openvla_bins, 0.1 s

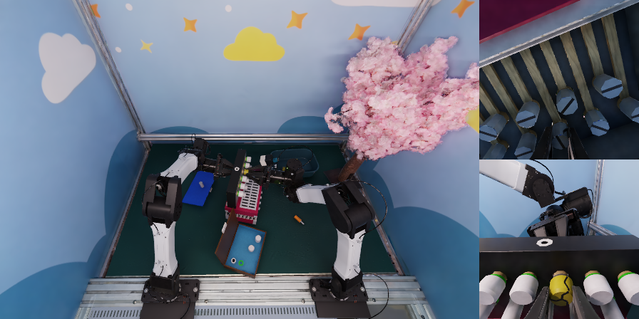R 39 55 880, -98 -15 12, 19 -72 66, 24. L -13 47 884, 98 19 7, 15 -93 34, 17. Camera 903, 1 -65 -76

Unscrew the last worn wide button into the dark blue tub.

128 128 128 170 135 123 0 128 128 128 128 128 128 26
